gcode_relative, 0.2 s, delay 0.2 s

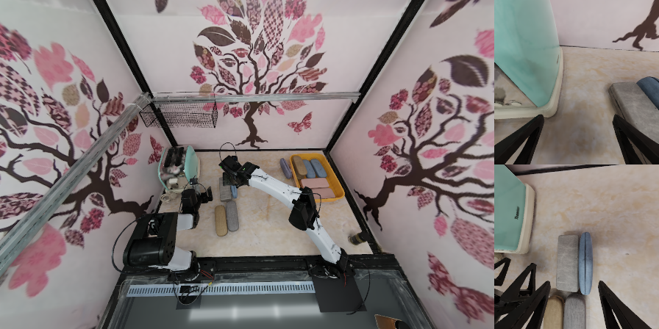R 389 135 141, 48 28 -83, 15 -96 -23, 69. L 375 316 71, 90 1 -43, 3 -100 4, 94. Camera -57 60 801, 64 -1 -77, -2 -100 -1

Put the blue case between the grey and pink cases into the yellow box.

T1 G91 G1 X0.0 Y0.4 Z0.1 A0.0 B0.0 C0.0 S69.8
